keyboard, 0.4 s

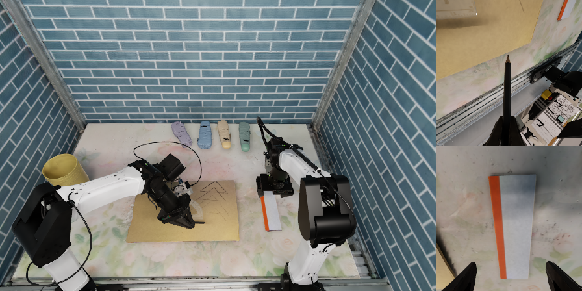R 201 793 455, -2 100 2, 100 2 1, 75. L -80 737 317, 59 73 -35, 79 -61 5, 7. Camera 862, 1 75 66, 100 -1 0

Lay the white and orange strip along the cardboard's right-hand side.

R> w2 i1 L> d1 w1 x7
